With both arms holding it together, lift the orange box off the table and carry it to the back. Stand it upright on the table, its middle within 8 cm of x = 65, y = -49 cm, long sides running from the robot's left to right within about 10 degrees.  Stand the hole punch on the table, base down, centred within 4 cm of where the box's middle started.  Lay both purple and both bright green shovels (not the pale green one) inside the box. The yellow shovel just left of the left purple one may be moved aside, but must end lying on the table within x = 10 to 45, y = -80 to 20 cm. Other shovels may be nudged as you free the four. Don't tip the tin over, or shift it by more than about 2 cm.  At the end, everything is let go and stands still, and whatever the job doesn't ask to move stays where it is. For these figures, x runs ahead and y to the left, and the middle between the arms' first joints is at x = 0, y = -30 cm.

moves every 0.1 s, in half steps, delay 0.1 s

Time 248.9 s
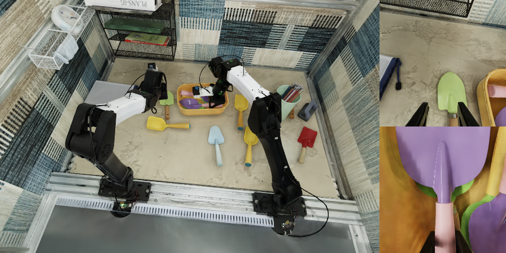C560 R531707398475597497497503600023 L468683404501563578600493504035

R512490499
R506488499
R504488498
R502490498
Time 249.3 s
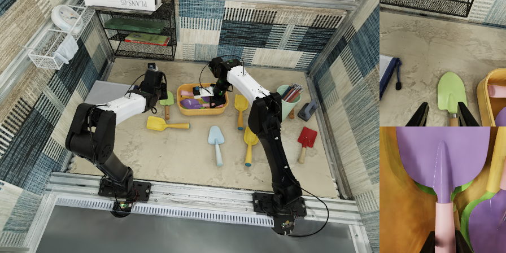C560 R532707398477597497498502600022 L468683404501563578600493504035

R502494498
hold
hold
hold
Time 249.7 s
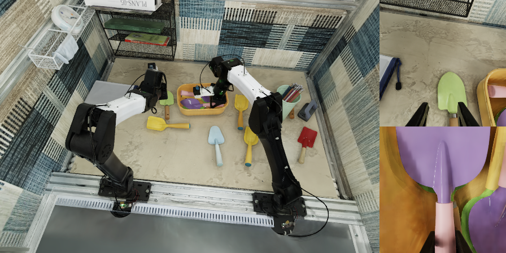C560 R532706397478597498498502600022 L468683404501563578600493504035

R498498500500500502514 L510498499502498500500
R498498500500500502512 L522498499504498502500
R498486500500500502511 L552496498510498501500
R498476500 L574494500516494500500
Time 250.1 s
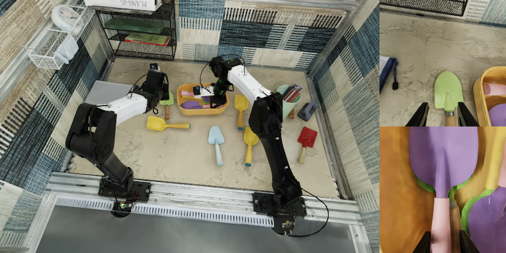C560 R532706397477597498498502600034 L472683404502563578600494502035

R498444500507500505500 L587492504520490500500
R498414504513500509500 L587486508524488497500
R511410507509514509500 L560478517526484495500
R520414514505528509500 L537468522525482493500
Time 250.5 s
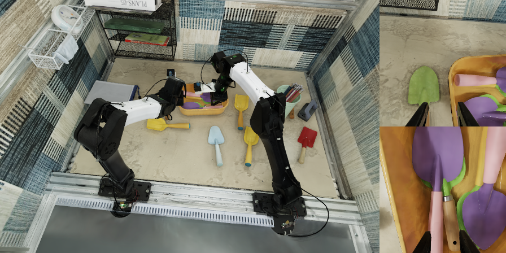C560 R532697398476597502498498600034 L488686400504560580600497497035

R526442519502550514500 L511466525519482494500
R528474517496568517500 L499468524515484492500
R524492515501578522500 L496474521511488493500
R514494533511582527500 L496482517509490495500
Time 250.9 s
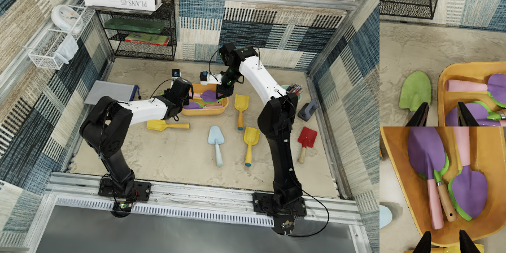C560 R537687398474596508517497599034 L491684401502555584600497500035

R509492545520586530500 L496484515507490495500
R507488562527588529500 L496484515507492495500
R512488569529590529500 L497486510507494495500
R516488571529590529500 L499492506506496497500
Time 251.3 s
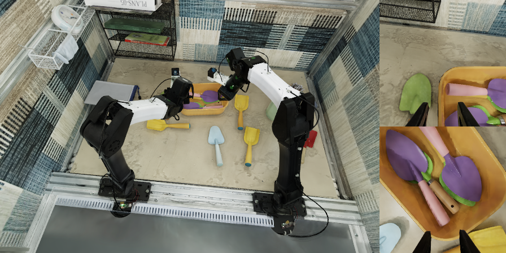C560 R542688397471593522558499581034 L491682403500553585600495503035

R520486570529592527500 L498496504
R524484568531592527500
R524482566531594527500
R527480563531594527500
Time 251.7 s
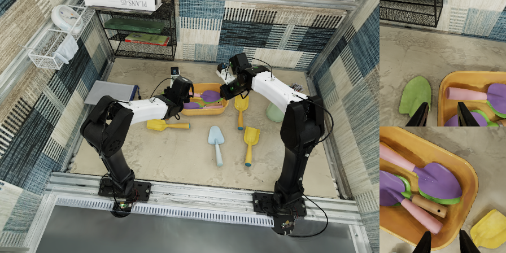C560 R546688401476588542587500550034 L491681403499551586600494505035

R519478558529580523500
R514480551526564519500
R509482541522542514500
R506486532517526508500
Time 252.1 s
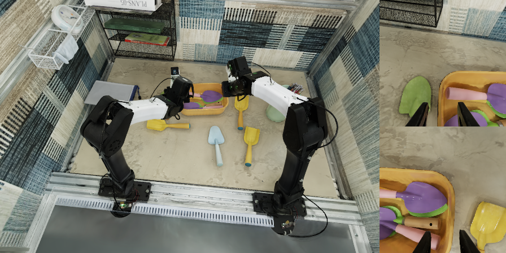C560 R549687405486582555598505517034 L491681403499551586600494505035

R501486528515516504500
R499488524512510503500
R499490522512508501500
R496490521512506501500
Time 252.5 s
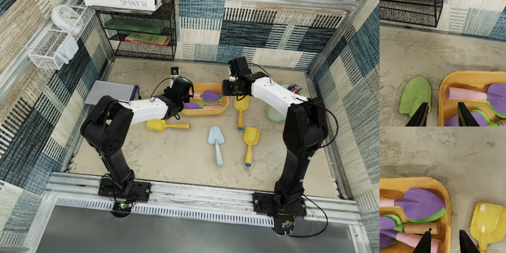C560 R550687406489581558599507509034 L491681403499551586600494505035

R496492519510504501500
R497498512
R499502506
R500506502
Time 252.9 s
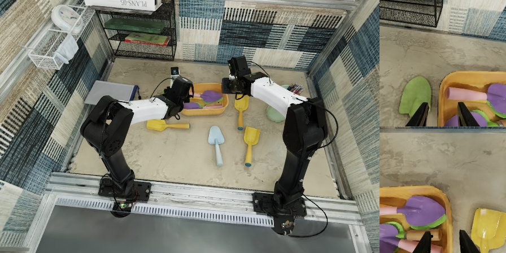C560 R550685408489577562599507508034 L491681403499551586600494505035

R500508498
R500508498
R500508498
R500506498
R500506498
R500506498
R500506498
R500506498
R500518504 L502512502498498500500
R499528512 L502524504
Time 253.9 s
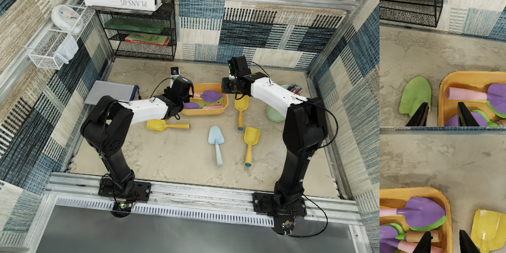C560 R550685409490577563599507507034 L491681403499551586600494505035

R500554516 L505544506
R500578518 L505554507502496498500
R502582514 L502554504504496498500
R499572510 L498554498
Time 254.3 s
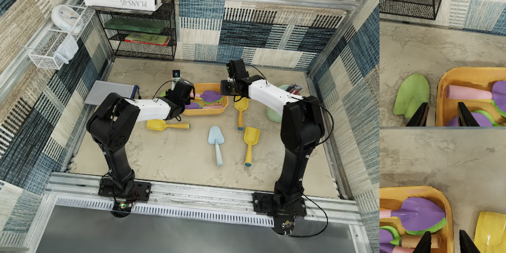C560 R549692409490578562599507507034 L492688405498552585600496505035

R497548512 L498540498504496498500
R496534517 L498528500506496495500
R496522515 L498514500506496495500
R497516512 L496508498504496498500
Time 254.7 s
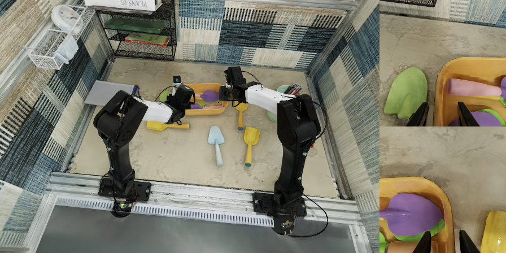C560 R549699410490578561600507507034 L492695405498552585600495505035

R501514508 L494504497
R501512508 L494504497
R501514506 L493506495
R502514504 L493508495
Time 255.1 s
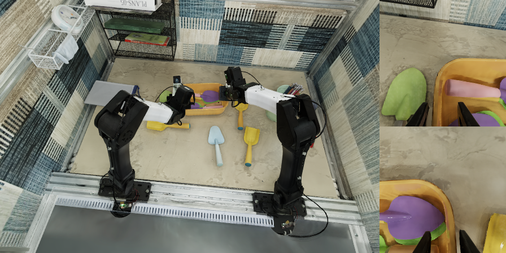C560 R549699410490577563599507507034 L492695405499551586600494505035

R502514502 L493508495
R502508502 L496506496
R502504502
hold
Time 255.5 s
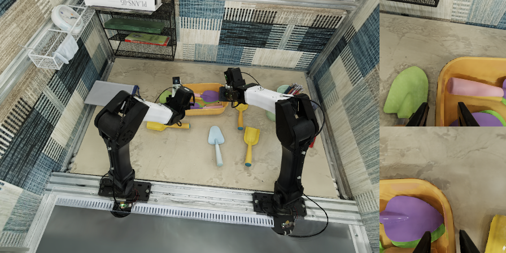C560 R549701411490578562599507508034 L491696404497551586600494506036

hold
hold
hold
R500500500500502500466 L500500498500500500464
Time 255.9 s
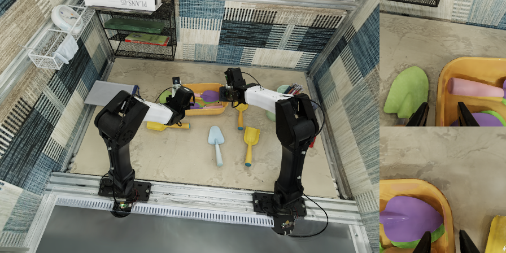C560 R549701411489578562599507508034 L491696404497551586600494507036

R500500500500502500466 L500500498500500500464
R500500500500502500487 L500500500500500500486
L506500499
L506500499
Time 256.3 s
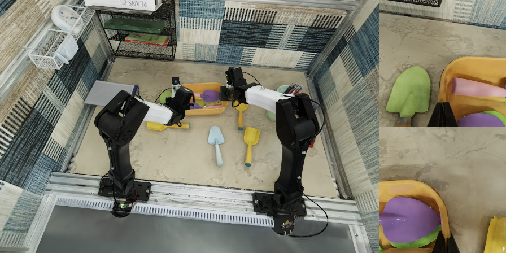C560 R550701411489577562599508507003 L491696404496551586600495508003

L506498499
R500490498 L506490499
R500480498 L506480499
R500450498 L506450499
R500422498 L504420500
R517390510 L522388514
R533364526 L538360532504504500498
R566378549510506499498 L572374562508508499498
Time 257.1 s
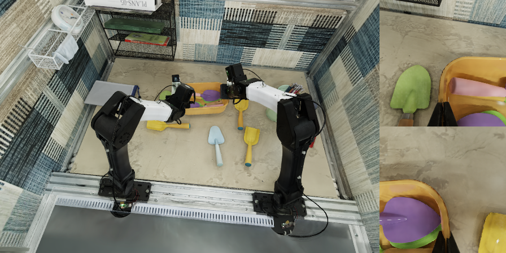C560 R551697411490581558599508507003 L492691404496555583600495508003

R589408558510508499498 L593406578510512499498
R606448562508510497498 L613446588508514497498
R608478562504510498498 L619474589506514497498
R598492567502508500498 L609484590504512500498
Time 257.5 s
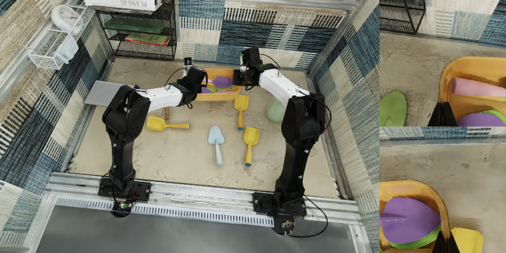C560 R566685421494579561600507501003 L506681417501553585600494503003

R594492570502508502498 L603480591504512502498
R593482572506508503498 L603470591506512501498
R594476570506510503498 L603464591508512501498
R588488566506508503498 L598476583508510501498
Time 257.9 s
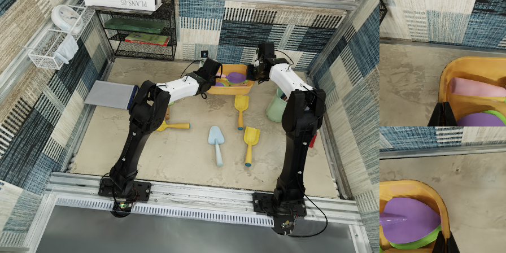C560 R584689432499580560600506494003 L524685432507555584600493496003

R580504563506504501498 L589492574506508501498
R545528539 L555516544504506504498
R514544519 L524534517
R491540507502496504498 L500526502
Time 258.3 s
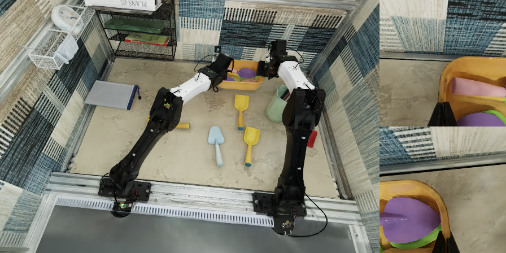C560 R598694440502579561599506489003 L538690444512554583599493491003

R489524511508496503498 L499514506508498501498
R490508517512496501498 L499500510512498501498
R492508517512496501498 L501500510510498499498
R493504511508498499498 L501498506506500499498
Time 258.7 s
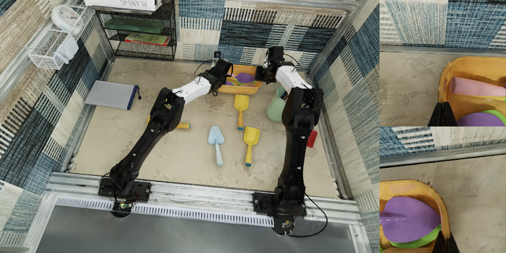C560 R598701440500579561599508490003 L538696443510554584599495491003

R493502505 L502496504
R494498503 L502496502
R494498503 L502496502
R494498501 L502496502
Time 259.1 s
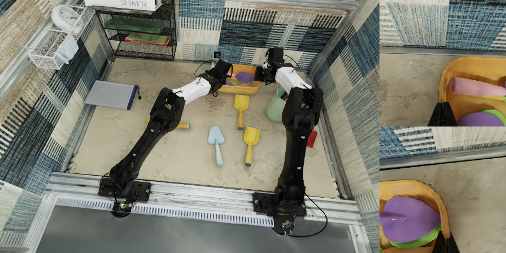C560 R597701441499578562599508490003 L538696444510552585600495492003

R494498501 L502496502
R494498501 L502496502
R496498500 L504496500
R496498498 L502496500
R496498498 L502496500
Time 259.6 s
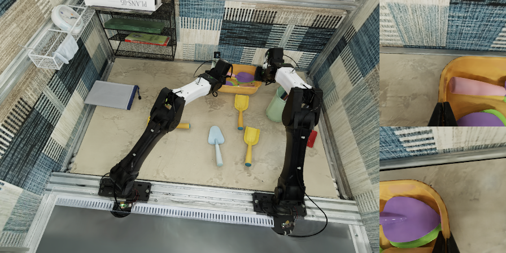C560 R597701441499578563599508491003 L537696444510552585600495492003

R496498498 L502496500
R496498498 L502496500
R496498498 L502496500
R498498498498500498540 L502496500502500500540
R498498498498500498540 L502496500502500500540
